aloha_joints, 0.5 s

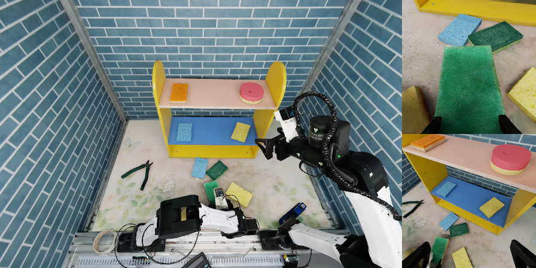R joints 29 63 101 -66 1 0, 239 -174 445, 78 41 -48, 47 -88 0, 93. L joints -85 123 79 -61 -54 -107, 159 -21 55, 79 21 -57, 25 -97 -1, 57. Camera -118 59 894, 63 -1 -77, -1 -100 0
[-1.486, 2.146, 1.373, -1.056, -0.935, -1.873, 0.61, 0.505, 1.107, 1.765, -1.150, 0.023, -0.002, 1.00]

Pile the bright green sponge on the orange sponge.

[-1.348, 1.702, 1.349, -1.129, -0.966, -1.434, 0.43, 0.505, 1.107, 1.765, -1.150, 0.023, -0.002, 1.00]
